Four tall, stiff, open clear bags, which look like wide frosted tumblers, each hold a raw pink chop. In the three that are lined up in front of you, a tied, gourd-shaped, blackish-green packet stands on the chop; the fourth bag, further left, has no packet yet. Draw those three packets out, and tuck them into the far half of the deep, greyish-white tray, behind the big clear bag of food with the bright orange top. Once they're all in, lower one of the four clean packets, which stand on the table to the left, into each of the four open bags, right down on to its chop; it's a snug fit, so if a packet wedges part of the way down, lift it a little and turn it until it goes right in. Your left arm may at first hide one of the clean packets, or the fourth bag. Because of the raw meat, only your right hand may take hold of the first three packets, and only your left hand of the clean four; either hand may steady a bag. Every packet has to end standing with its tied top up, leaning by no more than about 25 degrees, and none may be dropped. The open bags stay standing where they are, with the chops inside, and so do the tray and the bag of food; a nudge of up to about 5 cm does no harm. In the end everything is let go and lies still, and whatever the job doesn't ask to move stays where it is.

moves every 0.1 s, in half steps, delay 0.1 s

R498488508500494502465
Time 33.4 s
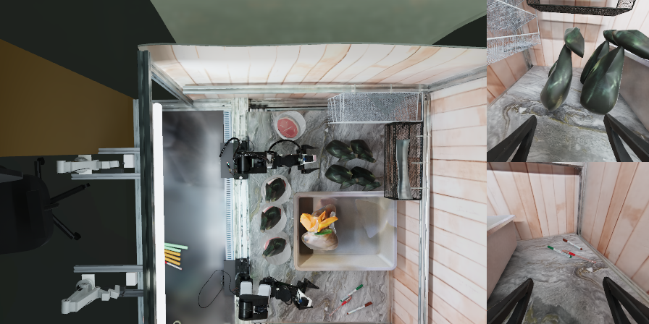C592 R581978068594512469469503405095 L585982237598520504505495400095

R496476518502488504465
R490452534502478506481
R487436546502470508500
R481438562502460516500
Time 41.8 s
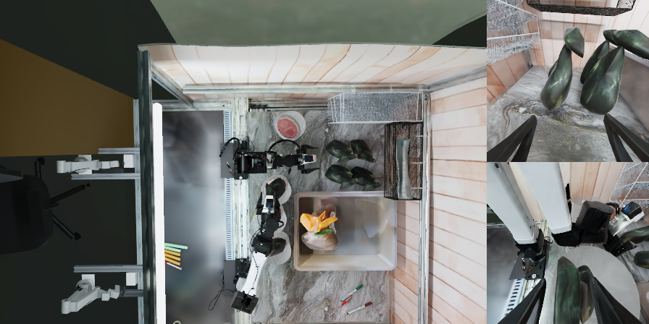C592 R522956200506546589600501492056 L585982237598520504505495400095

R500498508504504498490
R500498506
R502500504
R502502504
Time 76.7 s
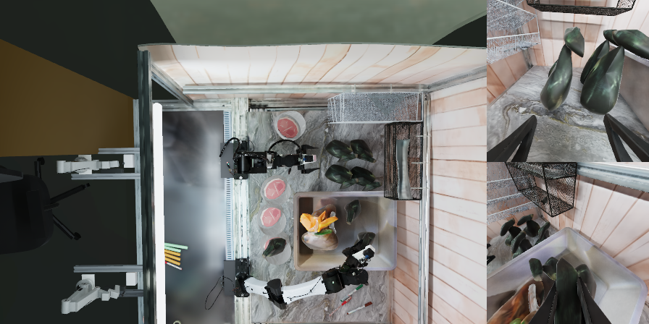C592 R627934148559550563573499432023 L585982237598520504505495400095

R533532540
R529526538
R526524534500502494490
R531528536500502494490
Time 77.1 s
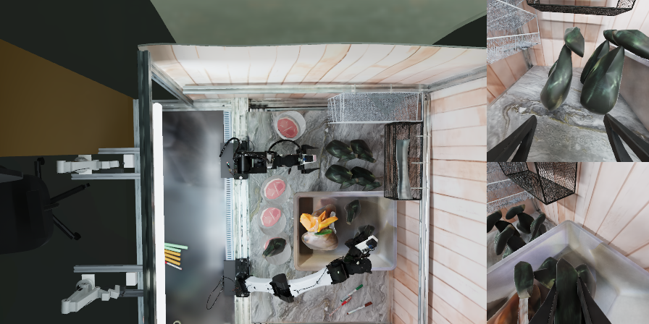C592 R632946154557553562573501432023 L585982237598520504505495400095

R524522530
R514530520
R504526510
R502524506
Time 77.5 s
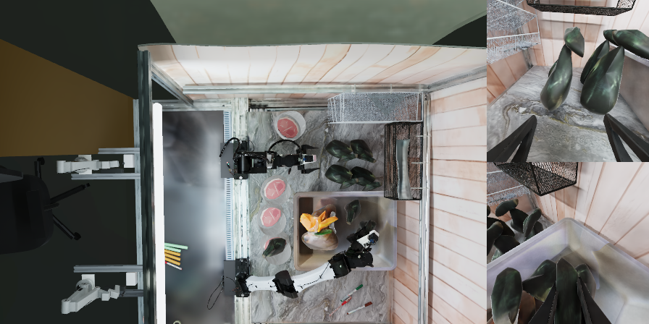C592 R636954158558554562573501431023 L585982237598520504505495400095

R500524504
R496508504
R496496504500500494490
R492498502
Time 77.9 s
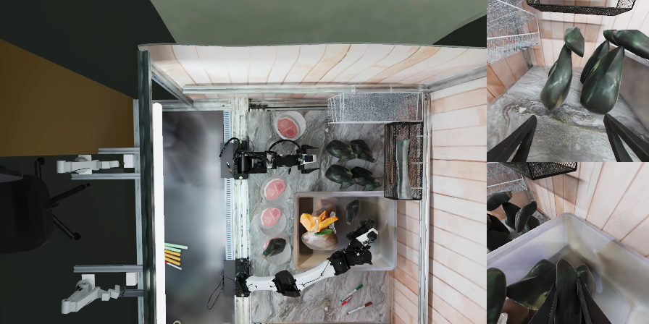C592 R638960159558552562573500431023 L585982237598520504505495400095

R488504500
R488510500
R486514498
R484520498
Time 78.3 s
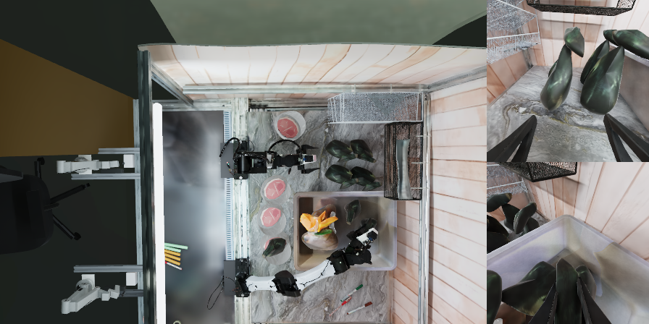C592 R638961159560550563573499431023 L585982237598520504505495400095

R482518496496502506490
R482518496494502506490
R482518496494502508490
R482518496494502508490
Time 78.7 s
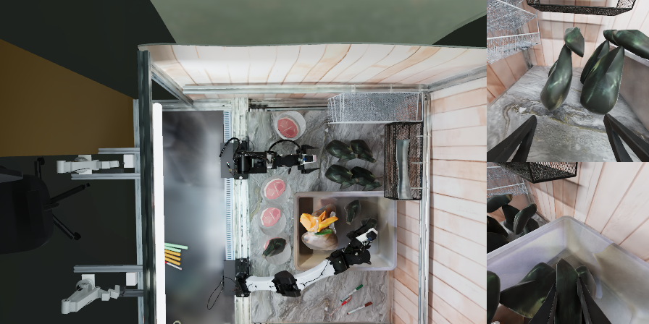C592 R639961159561548563573498431023 L585982237598520504505495400095

R482518496494500508490
R482518496494500510490
R482516496494500510490
R482516496494500510490
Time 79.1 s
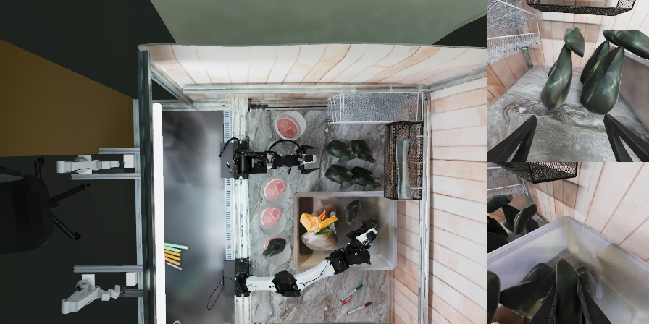C592 R639961159561548563573498431023 L585982237598520504505495400095

R482516496494500510490
R484516496494500510490
R488516494496500510490
R488516496496500510490
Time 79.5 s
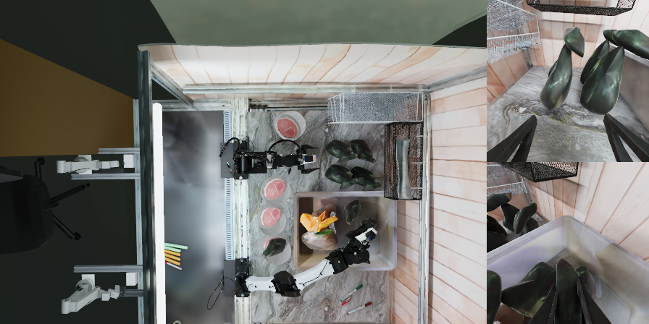C592 R638961159561549562572497431023 L585982237598520504505495400095

R490516496498500508490
R492516498498500508490
R494514500500500506490
R496514500500500506490
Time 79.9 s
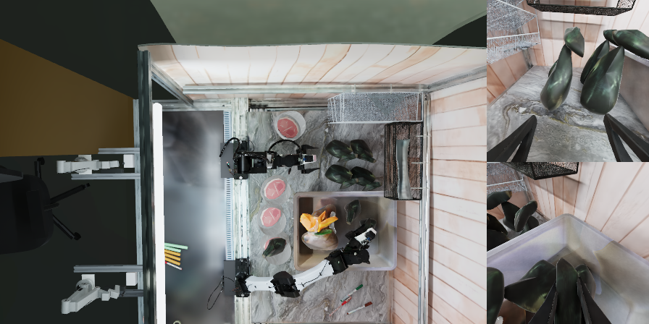C592 R637961159561550561572497431023 L585982237598520504505495400095

R496514500500500506490
R496514500
R498514500
R498514500
R498514500
R498514500
R498512500
R498512500
R498512500
R498512500
R498512500
R498512500
R498512500
R498512500
R498512500
R498510500
R498510500
R498510500500500504538
R498510500500500504538
R500506500500498500530
R518476506502498484500
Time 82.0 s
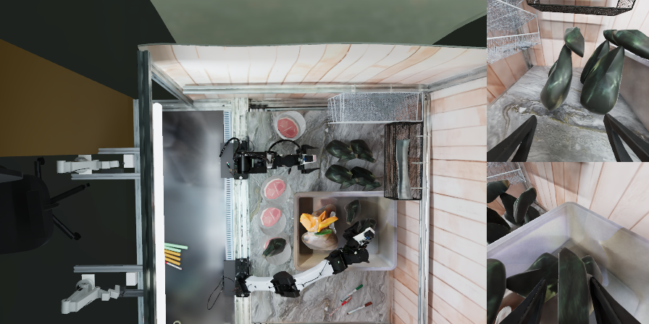C592 R634966158555557561572504430059 L585982237598520504505495400095

R524468506502498478500
R526468506502498478500
R526466506502498478500
R524466506502500480500
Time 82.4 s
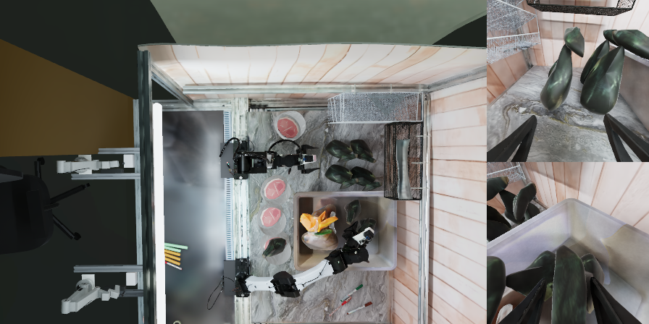C592 R633967158555558561572504431059 L585982237598520504505495400095

R522466504504500482500
R518466504504500484500
R516468502504502486500
R512470502504502490500
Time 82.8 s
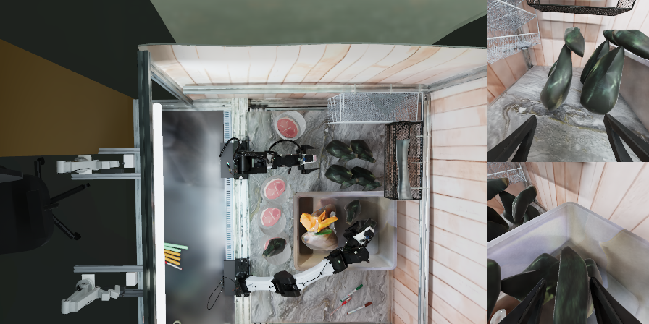C592 R635966159557555561573501431059 L585982237598520504505495400095

R508476500502502492500
R504482498
R502490498
R500494498
